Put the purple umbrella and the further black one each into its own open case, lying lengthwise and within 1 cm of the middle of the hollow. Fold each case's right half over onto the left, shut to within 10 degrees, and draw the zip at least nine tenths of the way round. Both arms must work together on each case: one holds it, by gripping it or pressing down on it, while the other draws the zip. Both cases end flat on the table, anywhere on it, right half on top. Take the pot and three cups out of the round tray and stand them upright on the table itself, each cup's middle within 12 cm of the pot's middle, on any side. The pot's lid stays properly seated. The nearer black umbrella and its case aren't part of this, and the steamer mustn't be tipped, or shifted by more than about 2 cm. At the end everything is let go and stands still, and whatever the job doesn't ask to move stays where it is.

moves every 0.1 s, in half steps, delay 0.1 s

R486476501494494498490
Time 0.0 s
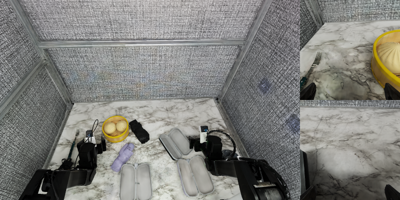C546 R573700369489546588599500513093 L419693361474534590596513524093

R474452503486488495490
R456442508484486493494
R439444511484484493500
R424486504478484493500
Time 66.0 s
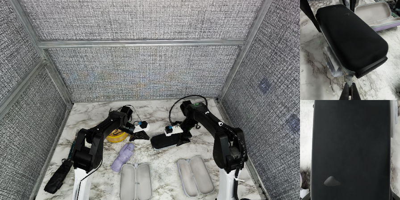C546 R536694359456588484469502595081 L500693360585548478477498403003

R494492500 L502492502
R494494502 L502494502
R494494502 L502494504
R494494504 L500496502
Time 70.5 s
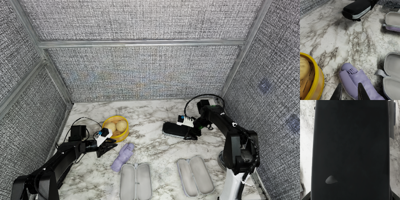C546 R554695371452588507522504597081 L456681346582543538543498410021

R542496544508538500490 L418502490502464504500
R544496546508540500490 L416502488500464506500
R542494544508538500490 L420502488500464506500
R544492548510540500490 L419502484498464504500
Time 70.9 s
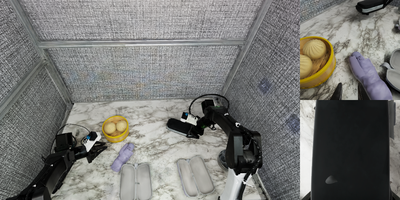C546 R561696375455588514540506591081 L443680343573543553559500419021

R548492550510540498490 L419506478496464504500
R544492548510538498490 L421508478494466502500
R547496554512540499490 L451510488494478502500
R551502557512544499490 L476512495494490502500
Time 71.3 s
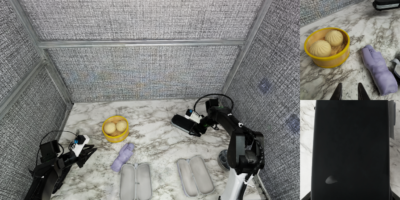C546 R567696379459589521556506582081 L431678339562542566573500431021

R548522552512538499490 L492514500494496502500
R540538548512532499490 L492514502496496504500
R526550539510520498490 L492512504
R516552537510512498490 L492512504
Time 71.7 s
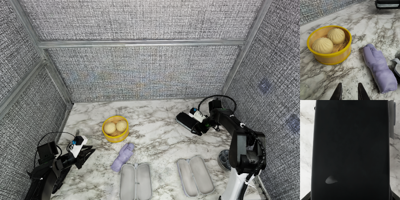C546 R572699382463589528569506572081 L430679338561543566574499433021

R512550537512506499490 L492508506
R510550533510504496490 L494506504
R511546529510504496490 L494504504
R511536529510504498490 L496504504
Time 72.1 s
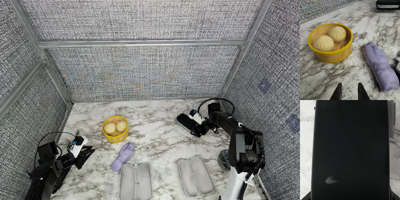C546 R573705383464589530571505570081 L429680338560545567575499434021

R509532528510504498490 L498502504
R509532528508502498490
R509536526508502498490
R509540524506502498490
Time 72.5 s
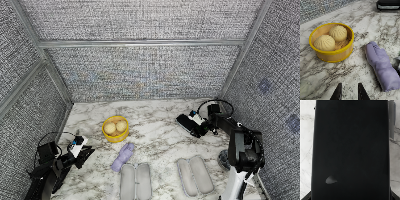C546 R573707383465588531572504570081 L429680339559545567575500434021

R507536524506502498490
R507528524508502498490
R507522524508502498490
R507520522508502498490
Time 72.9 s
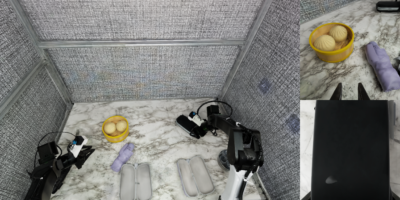C546 R573709383465588531572504570081 L429680339559545567575500434021

R507518522508502498490
R507518522508502498490
R507516518506502498490
R507510514
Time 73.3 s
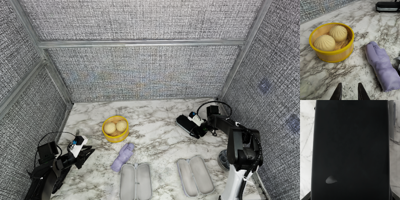C546 R573711384465588532572503570081 L429680339559545567575500434021

R506504510
R504502506
hold
hold
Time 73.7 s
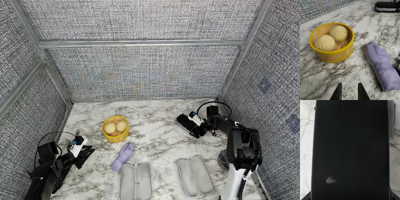C546 R574712386466587534572501569081 L429680339559545567575500434021

hold
hold
R500502498498500500514
R500502498498500500512
R500502498498500500511
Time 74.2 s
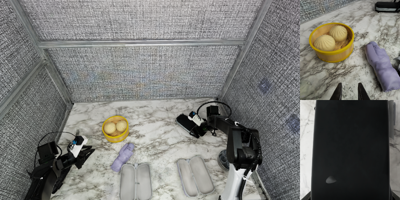C546 R574712387466587535572501569087 L429680339559545567575500434021

R500502496
R500504494
R500504494
R500480494
R500456496
R500422498
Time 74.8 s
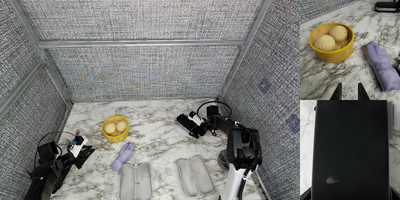C546 R574711386466587534572501569092 L429680339559545567575500434021

R500398496
R496394490
R491398484502504500500
R473422475500508502500
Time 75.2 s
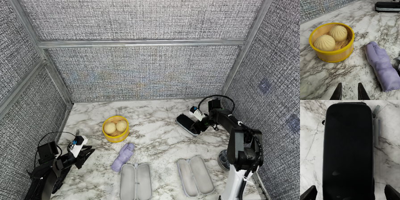C546 R574700388465588534572502569092 L429680339559545567575500434021

R458446466496514502500
R438466459494520502500
R420480452492524502500
R422488452494526504500
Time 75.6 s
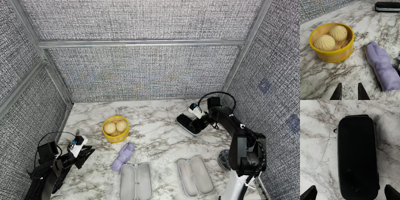C546 R568693384466588534577505564092 L429680339559545567575500434021

R426486460496530502500
R430484465500534502500
R426482466500536502500
R449480477502528502500
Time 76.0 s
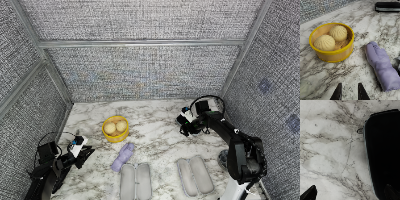C546 R555694376469590532583510555092 L429680339559545567575500434021

R451480480502530502500
R447484475502532502500
R436486467502534502500
R443482471504526502500
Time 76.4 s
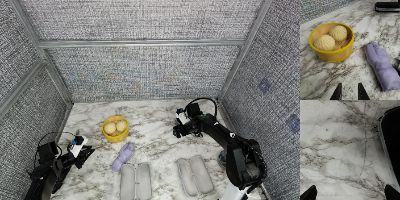C546 R545694372472590532589512543092 L429680339559545567575500434021

R447480475504528502500
R447482475504532504500
R435484469502536504500
R447484473504526502500
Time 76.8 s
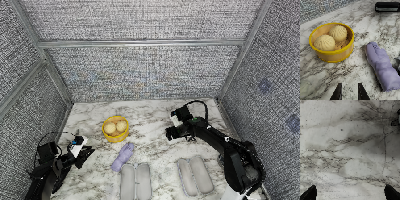C546 R534694367474591533593515532092 L429680339559545567575500434021

R449482473504528502500
R449482475502532502500
R437482471502536504500
R447482477502528502500
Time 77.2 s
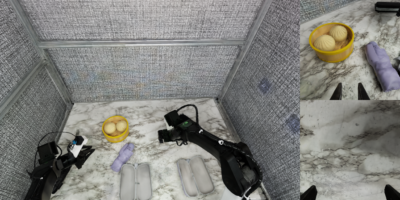C546 R524695361477591533596517521092 L429680339559545567575500434021

R447484479502530502500
R447492479500532502500
R435498473498536500500
R449498475498526500500
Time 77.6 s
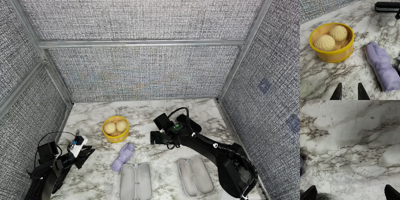C546 R513693357478591534598520509092 L429680339559545567575500434021

R449496475500528500500
R451494476500532500500
R437494473500536500500
R449496475500526500500
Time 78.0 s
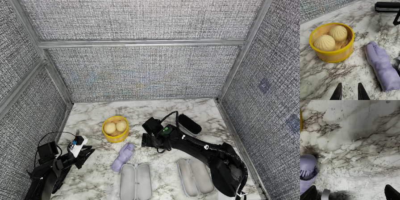C546 R503693352480592534598522497092 L429680339559545567575500434021

R453498474498528498500
R453498474498532498500
R439496473498534498500
R453498472500526498500
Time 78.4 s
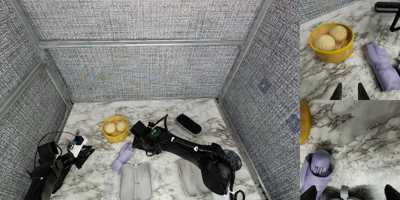C546 R492693348482593533596524485092 L429680339559545567575500434021

R456500468500526498500
R457500470498530496500
R445498473500532498500
R455500472500526496500
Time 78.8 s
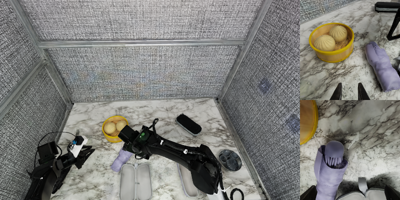C546 R481693343484594531593525473092 L429680339559545567575500434021

R469504470500524494500
R481502479500522494500
R481500485502520494500
R483500485502518494500
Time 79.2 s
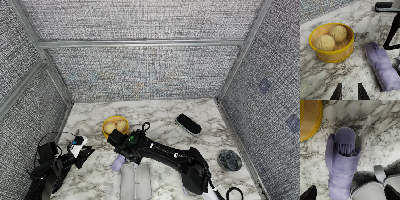C546 R473694338485594530589526463092 L429680339559545567575500434021

R487502485504514492500
R493502486504512492500
R497502488504510490500
R496500490504508492500
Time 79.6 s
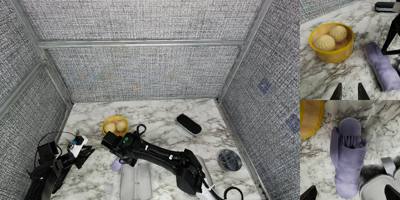C546 R468694336486594530586526457092 L429680339559545567575500434021

R496500492504508492500
R496502492504506492500
R500502492506504492500
R504504494506502490500
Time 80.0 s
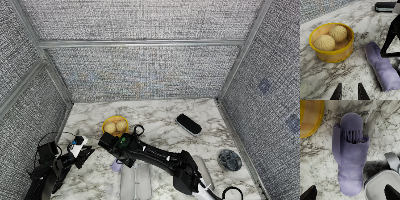C546 R466693335487595529584526453092 L429680339559545567575500434021

R508502496506502490500
R508502498506500490500
R508502500508500492500
R508502500508500492500
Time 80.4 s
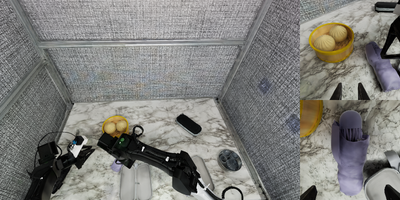C546 R466694335488595529584525452092 L429680339559545567575500434021

R506502498506500492500
R506502498504500494500
R506502500
R504502502
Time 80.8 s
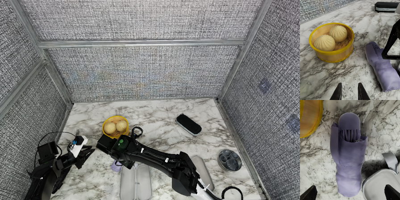C546 R466694335490594532585524453092 L429680339559545567575500434021

hold
hold
hold
R501522514498502500484
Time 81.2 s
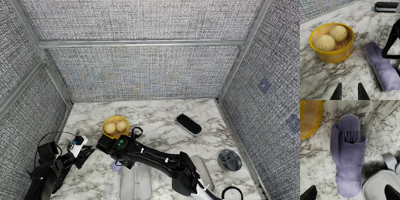C546 R467694335491594532585524453092 L429680339559545567575500434021

R501540526498504500484
R498560534498504500491
R496568534
R497552530
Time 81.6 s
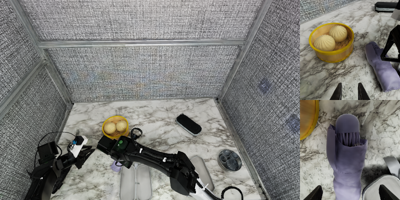C546 R467699336493595532585523452077 L429680339559545567575500434021

R493538526
R489528521
R491528520
R495532518
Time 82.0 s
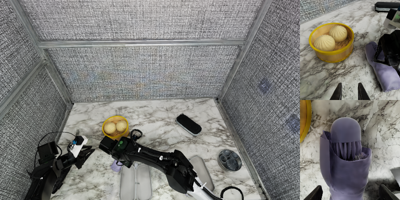C546 R466705339493594532584523451077 L429680339559545567575500434021

R497528514
R497524512
R497522512
R497522514
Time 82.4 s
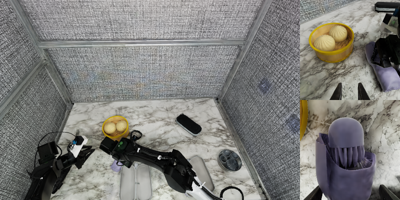C546 R466708340493594532584523451077 L429680339559545567575500434021

R499526514
R499522512
R502518510
R500510508
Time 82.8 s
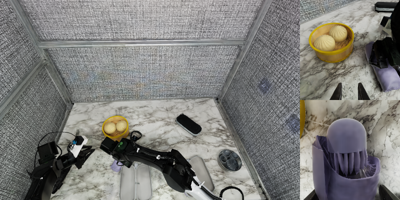C546 R466711341493594533584524451077 L429680339559545567575500434021

R500508506
R502508506
R502508506
R502508504
R500506502
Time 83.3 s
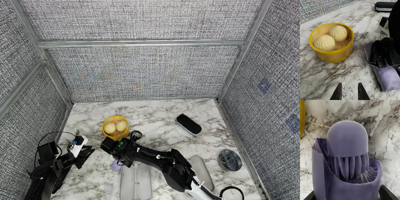C546 R466711342492594533584524451077 L429680339559545567575500434021

R498504498
R498502496
hold
hold
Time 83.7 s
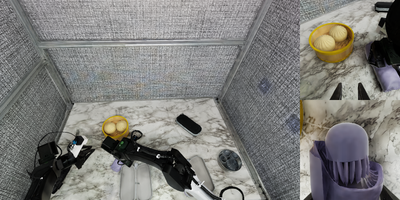C546 R466712342492594532584523452077 L429680339559545567575500434021

hold
R498500498500500500460
R498500498500500500460
R500500498500500500460
R500498498500500500460
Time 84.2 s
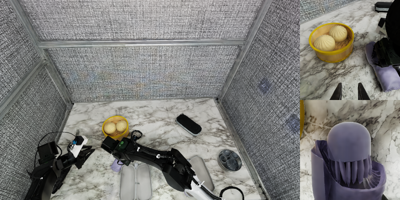C546 R465712342491594532584524452055 L429680339559545567575500434021

R502500498500500500460
R502500498500500500460
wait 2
R502480498
R502460498
R500430500
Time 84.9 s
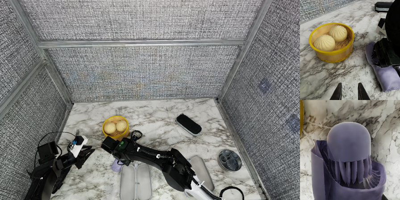C546 R465712342491594532584524452055 L429680339559545567575500434021

R500402502
R498392504
R500400504506500504490
R518418495
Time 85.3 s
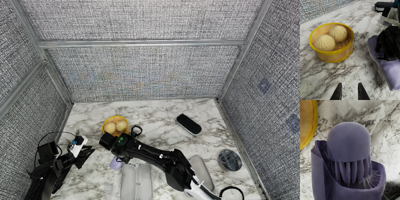C546 R466702342492595531585523452055 L429680339559545567575500434021

R528422491
R545430488504494500490
R557426485506488504490
R567420483508482508490
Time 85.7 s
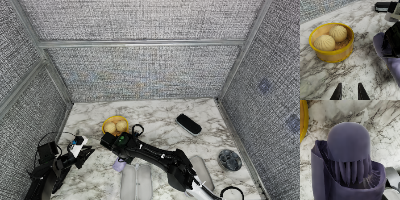C546 R472701338499596527587515452055 L429680339559545567575500434021

R563420491511480513490
R558428499513478515490
R556438499511476513490
R556446497511476513490
